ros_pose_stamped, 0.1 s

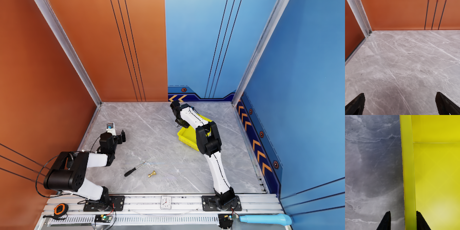R 478 -146 59, 31 -26 -92, -59 -81 3, 29. L 389 326 97, 92 19 -34, 17 -98 -9, 94. Camera -125 -52 878, 65 0 -76, 0 -100 0
right_pose: {position: {x: 0.4778, y: -0.1455, z: 0.0588}, orientation: {x: 0.931, y: -0.302, z: 0.189, w: 0.077}}
right_gripper: {position: 0.0294}
left_pose: {position: {x: 0.3889, y: 0.3258, z: 0.0972}, orientation: {x: -0.818, y: -0.041, z: -0.567, w: 0.086}}
left_gripper: {position: 0.0942}

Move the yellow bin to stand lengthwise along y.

right_pose: {position: {x: 0.4775, y: -0.1456, z: 0.0599}, orientation: {x: 0.931, y: -0.302, z: 0.189, w: 0.076}}
right_gripper: {position: 0.0164}
